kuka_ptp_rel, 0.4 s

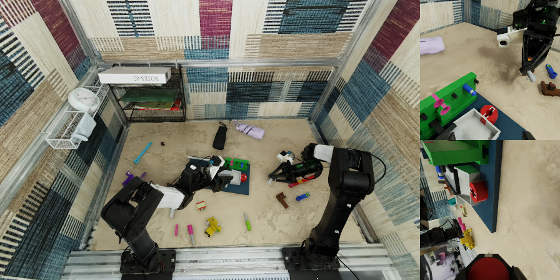R joints -12 117 71 -68 -59 -23, 311 -223 72, -3 88 -47, -8 -47 -88, 36. L joints -35 96 32 49 28 0, 303 -3 129, 42 -87 -24, -87 -46 15, 53. Camera -109 69 863, 63 0 -78, -2 -100 -1

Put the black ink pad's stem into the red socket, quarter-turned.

R: PTP_REL {A1 3.02, A2 -2.67, A3 0.34, A4 1.75, A5 2.24, A6 -2.97}
R: GRIP(30.4)
L: PTP_REL {A1 5.98, A2 -2.22, A3 -7.81, A4 3.60, A5 6.21, A6 5.47}
L: GRIP(52.6)
